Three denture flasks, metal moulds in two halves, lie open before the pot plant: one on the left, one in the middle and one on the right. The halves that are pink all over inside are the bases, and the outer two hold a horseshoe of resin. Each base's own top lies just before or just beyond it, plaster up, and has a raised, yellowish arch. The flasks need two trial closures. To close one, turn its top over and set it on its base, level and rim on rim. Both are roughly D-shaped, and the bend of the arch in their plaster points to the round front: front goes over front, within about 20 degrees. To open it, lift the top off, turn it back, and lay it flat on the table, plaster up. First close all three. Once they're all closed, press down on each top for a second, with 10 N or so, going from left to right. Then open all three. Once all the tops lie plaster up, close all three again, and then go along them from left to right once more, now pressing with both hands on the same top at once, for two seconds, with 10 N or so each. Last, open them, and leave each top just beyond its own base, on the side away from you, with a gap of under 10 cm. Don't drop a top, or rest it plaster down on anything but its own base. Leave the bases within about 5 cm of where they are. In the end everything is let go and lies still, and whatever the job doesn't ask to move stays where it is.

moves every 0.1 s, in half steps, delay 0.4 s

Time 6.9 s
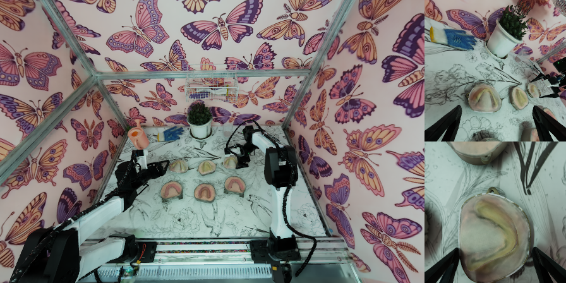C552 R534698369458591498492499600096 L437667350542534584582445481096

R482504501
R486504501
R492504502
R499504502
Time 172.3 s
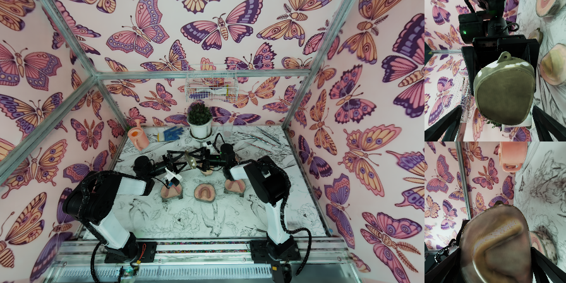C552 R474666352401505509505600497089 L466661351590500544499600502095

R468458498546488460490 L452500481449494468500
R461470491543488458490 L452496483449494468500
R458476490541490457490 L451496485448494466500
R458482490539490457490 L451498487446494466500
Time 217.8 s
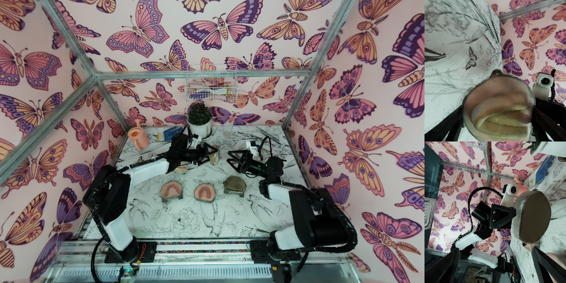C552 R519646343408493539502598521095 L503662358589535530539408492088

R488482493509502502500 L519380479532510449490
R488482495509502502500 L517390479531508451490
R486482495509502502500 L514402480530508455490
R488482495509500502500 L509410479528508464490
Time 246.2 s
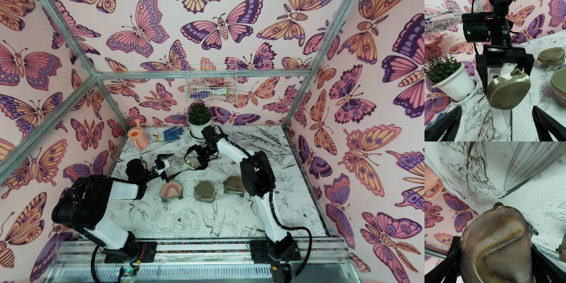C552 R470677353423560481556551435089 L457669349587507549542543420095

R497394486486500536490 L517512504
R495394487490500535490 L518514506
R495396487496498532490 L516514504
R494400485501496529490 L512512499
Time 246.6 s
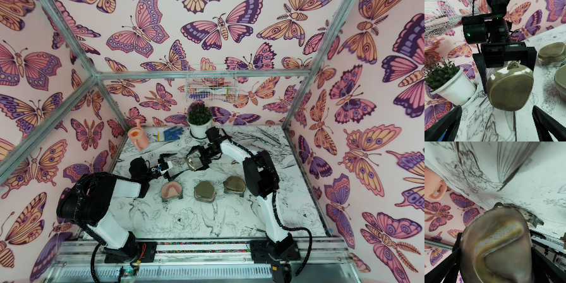C552 R472676352417551478546544423089 L460670351588507548538549422095

R493402489505494528490 L507510496
R495404489506492525490 L507508496
R495408487508492525490 L507510494
R497408486508492523490 L507508494
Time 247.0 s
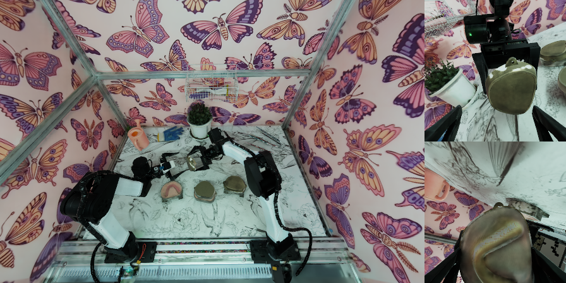C552 R472675352414546478542540418089 L462670352588508548538550422095

R497414488508492523490 L505508495
R498432490507492519490 L503508497
R498462492503494512490 L501508498
R497490497 L501508498
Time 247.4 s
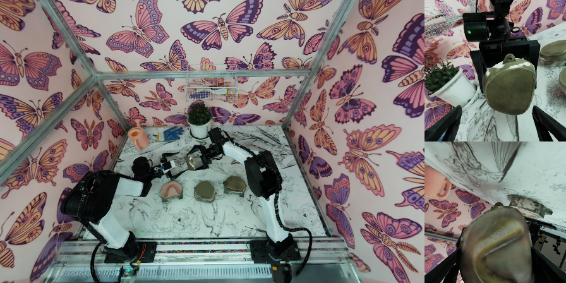C552 R472672352413543478540540418089 L462670352588508548538550422095

R498504500 L499506496
R499506502 L499504496
R499508502 L499504496
R499508502 L499504496
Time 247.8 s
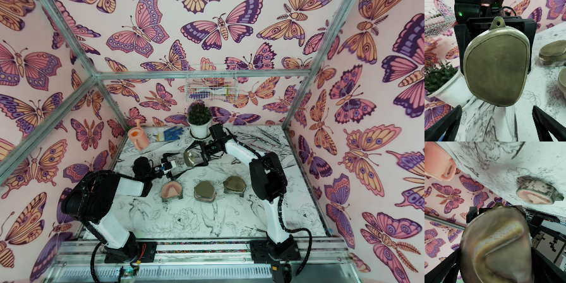C552 R472662350410536477539547421089 L463671352588508548538550422095

R499506502 L499504496
R499506502
R499508502
R499510502
R500512500
R500512500
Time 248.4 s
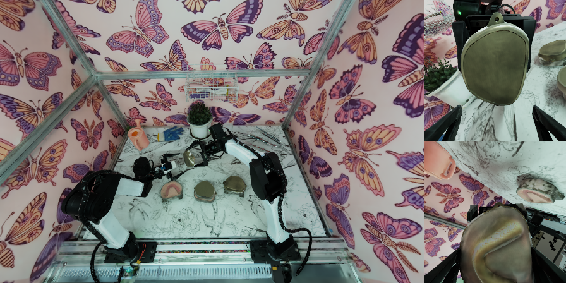C552 R472661350409536477539547421089 L463671352588509547538549422095

R498510500
R498510500
R498510500
R500510502
R500506502
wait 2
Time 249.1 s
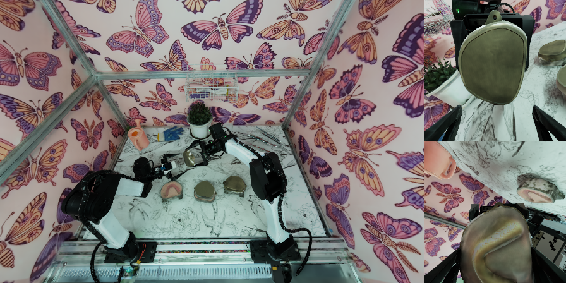C552 R472661350410536477539547421089 L463671351588509547538549421095

hold
L510500506
L521502511502502501500
L526496514
L527486518
L519470518
L514464513
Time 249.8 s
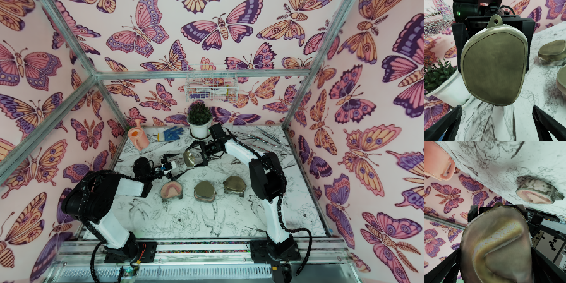C552 R472662351410536476539546420089 L463672351588509547537549421095

L514456505
L515444500
L514442499506496499500
L513448501
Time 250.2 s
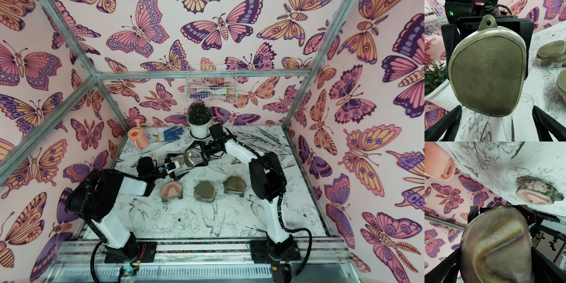C552 R472662351410536477539546420089 L467672352588510546536549420095

L509462502
L503472505
L502478508
L502478508
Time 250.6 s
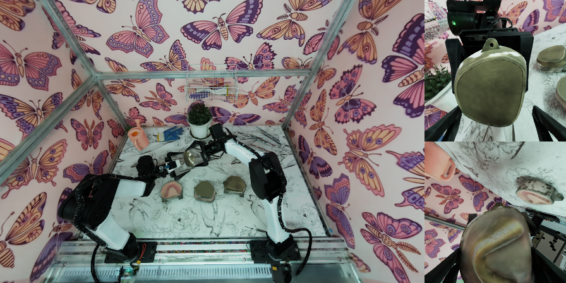C552 R472662351410536477539546420089 L469667351588510546536550421095

L502476508
L504476507
L502476508
L503480505
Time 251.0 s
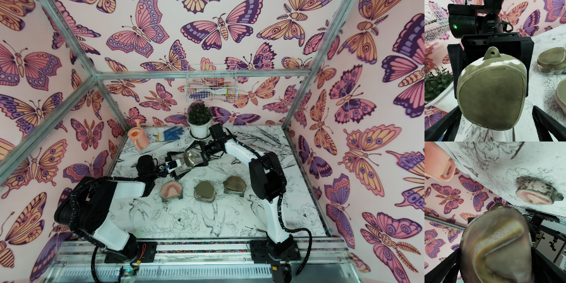C552 R472662351410536477539546420089 L469666350588510547536550421095

L500490502
hold
hold
hold
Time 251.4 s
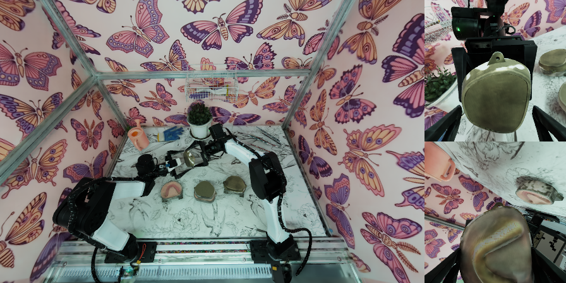C552 R472662351410536477539546420089 L469664351588509547537550422095

L500500500500502500465
L500500500500502500465
L500500500500500500480
L500500500500500500479
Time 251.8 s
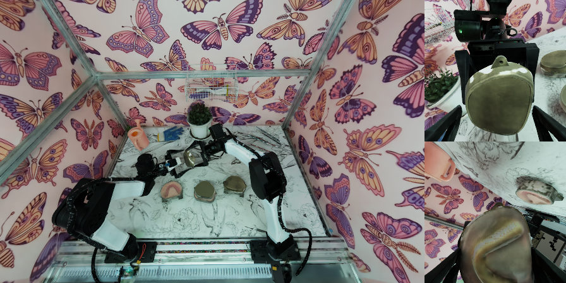C552 R472662351410536477539546420089 L469663351588509548537550422095

L500500500500500500479
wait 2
R500500500500500500514
R500500500500500500508
R500500500500500500507 L484498494499498502490
R502504500 L468488487500498506490
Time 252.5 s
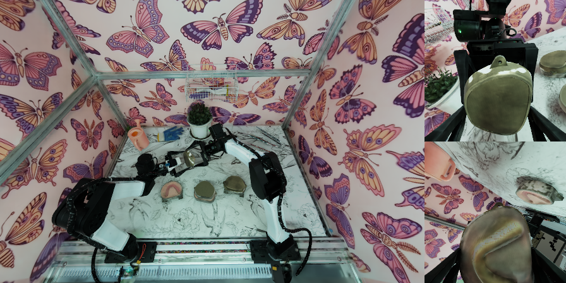C552 R472662351410536477539546420089 L469663351588509547537550422082

R502504500 L459488475492498517490
R502506500 L455488468486498526490
R516512504 L458494463480500534490
R528514514 L459502467476498537490
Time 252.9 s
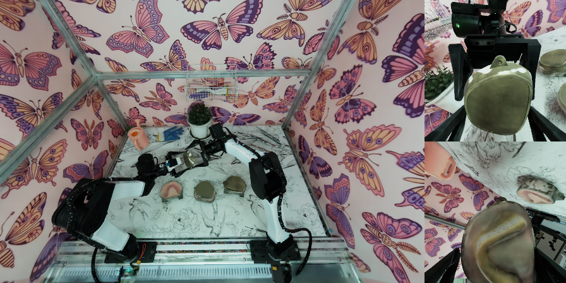C552 R471662351409535476539547421095 L469665351587512548538547420082

R538522511503500489500 L453514470473496540490
R544530510509500479500 L449524468469496543490
R527544477513500468500 L450526465469496543490
R511556446515500459500 L450522463469496541490
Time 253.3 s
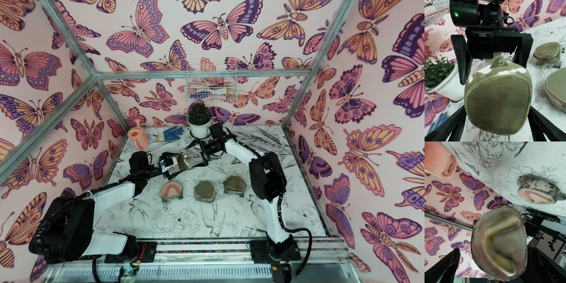C552 R472661351409535477539548421095 L462663347583527549535543417082

R501554423519500454488 L451520463471496540490
R491538407526500454488 L450518463473496540490
R490526410530502455472 L452516465473498540490
R494528419532504457478 L454516466472498538490
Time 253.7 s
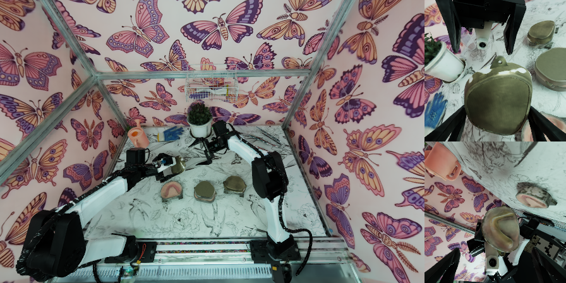C552 R476662353411541479541551425095 L455667343573552545530535411082

R497530431534508456467 L457518468472498538490
R498534435534510456478 L457526469469496539490
R503532437534512456466 L457532468467496539490
R506528443533512459477 L461532469466496537490
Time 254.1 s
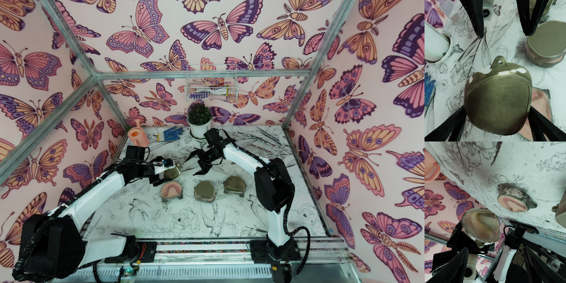C552 R473665337421559482554551433069 L447671338558573537527526407082

R513524468527514467488 L473522474476498527490
R519524477525514469481 L476518479477498524490
R521526478521514470481 L479514481479498522490
R524526473521514470494 L482512484479498522490
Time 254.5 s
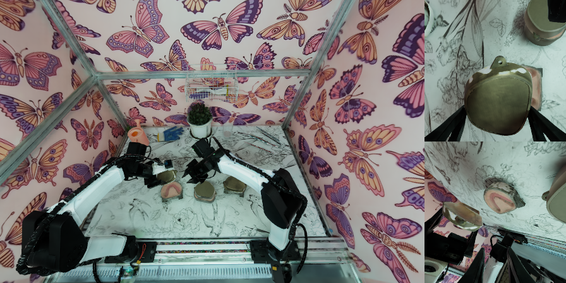C552 R469667323433573491564551443026 L440675334540587527526518405082

R523520476516512475500 L486510487484496517490
R526520481516512475500 L488510486483496515490
R529520491515512478500 L490508486484496512490
R528520489515510478500 L493508489484498512490
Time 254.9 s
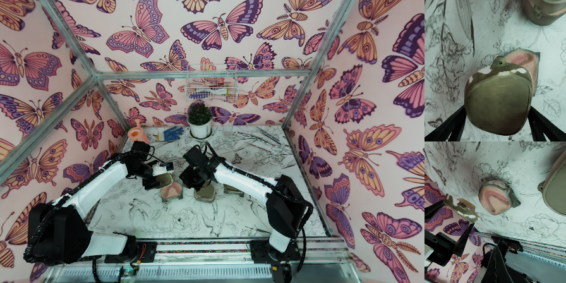C552 R467668317440580500569551449000 L436678331527594518526511404082

R527518485513510478500 L493506487484498512490
R528516487513510478500 L493506487484498512490
R529516491512510481500 L495506489486498510490
R530514495514510480500 L495506487484496510490
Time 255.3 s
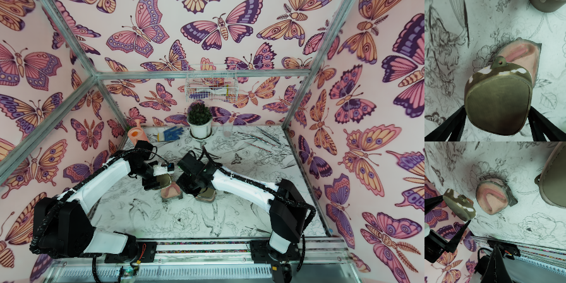C552 R466668313445583507571551452000 L434679330519597513527507404082

R530510497516510480500 L497506486484496512490
R531510499512508483500 L497504488486498510490
R530508503511508485500 L497502488489498507490
R527506508507508488500 L497502488490498502490
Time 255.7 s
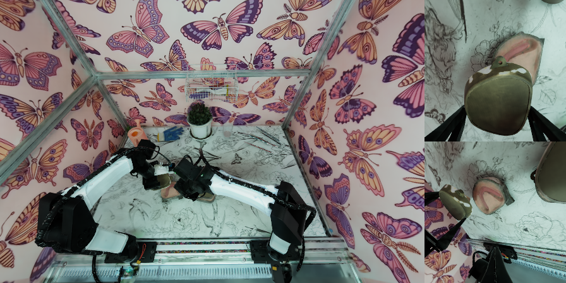C552 R466668310449586511574550454000 L433680330514599509527505404082

R527506508508508490500 L497502488490500502490
R524506506506508490500 L500502490492500502490
R524506506506508490500 L500502490492500502490
R521508503504506491500 L500502492
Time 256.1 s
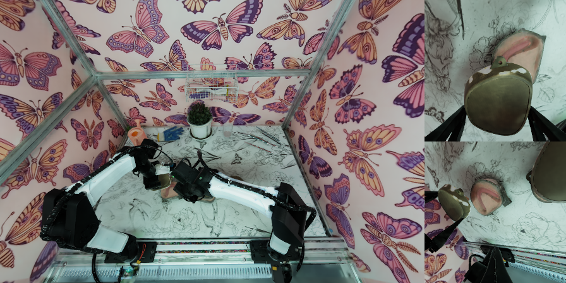C552 R466669309453587514576548456000 L433680330510599507528504404082

R516510500502504493500 L501500496
R510512500
R505508497
hold
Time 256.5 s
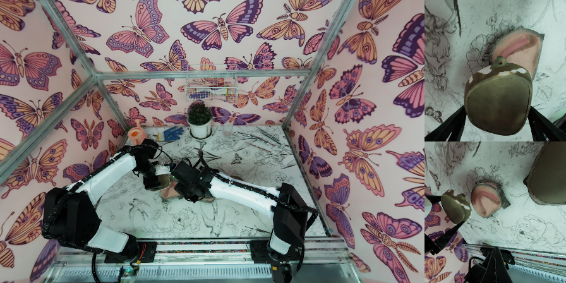C552 R468668310454587517575548455000 L433680329509600504529501404082

hold
hold
hold
L521508495
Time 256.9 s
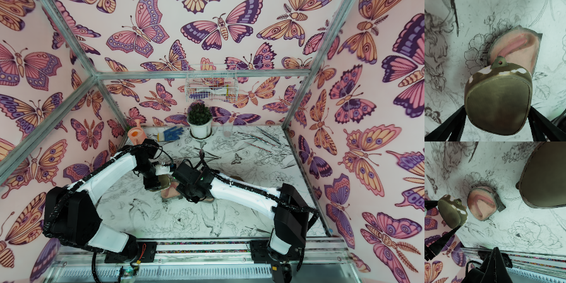C552 R470670310457589518576546455000 L433680329509600503529500404082

L542518487
L554526484
L553534482
L530532486
L522532488500496498490
L518532491
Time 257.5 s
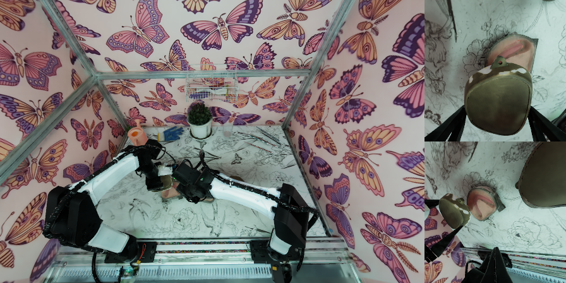C552 R470670310457589518576546454000 L437680328509600503527501404082

L515528492
L511528493
L501530498
L499534496
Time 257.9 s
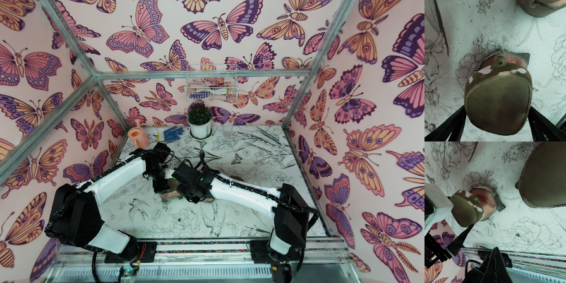C552 R470670310457589518576546455000 L443684326509600503527500404082

L499536496
L499530496
L499528496
L499528496
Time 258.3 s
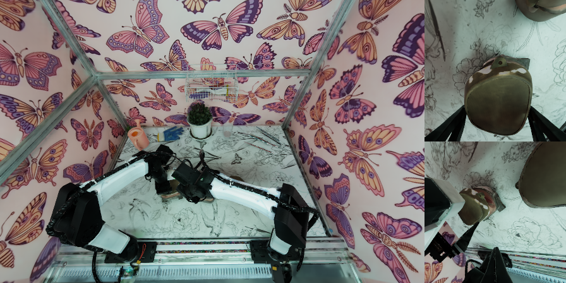C552 R470670310457589518576546455000 L445686326509599504527501404082

L499528494
L497524495
L497518495
L497514495
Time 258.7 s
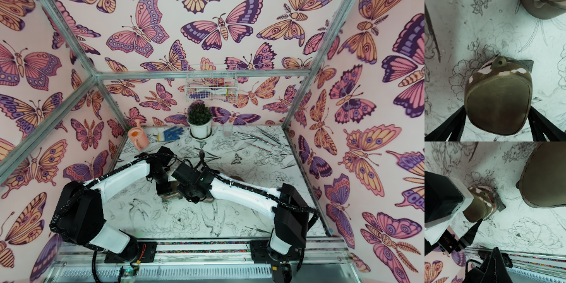C552 R470670310457588518576546455000 L445689326509600504527501404082

L496514493
L496514493
L496512493
L498508492
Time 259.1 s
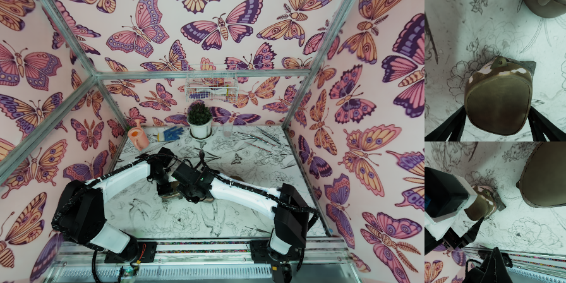C552 R470670310457588518576546455000 L445691326509599504527501404082

L498506492
L498504492
L498502492
L498502492
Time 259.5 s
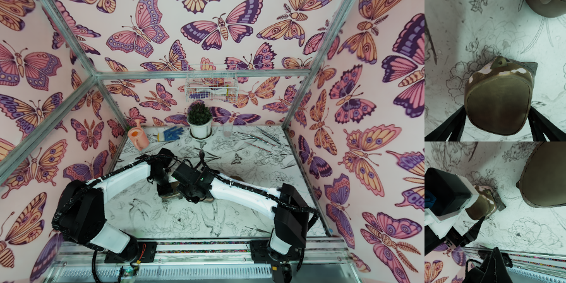C552 R470670310457588518576546455000 L445692326510599504527501404082

L498502492
L498502492
L500502492
L500502492
L499502494
L499502494
L499502494
L499502494
L499502494
L499502494
L499502494
L499500494496500501515
L499500494498500500515
L499496494498500500513
L502486508
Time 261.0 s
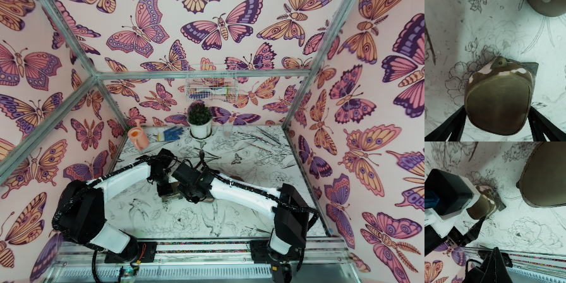C552 R470670310457588518576546455000 L445692326510599504527502404082

L502468510
L502448510
L501434512503492495500
L501426518505484488500
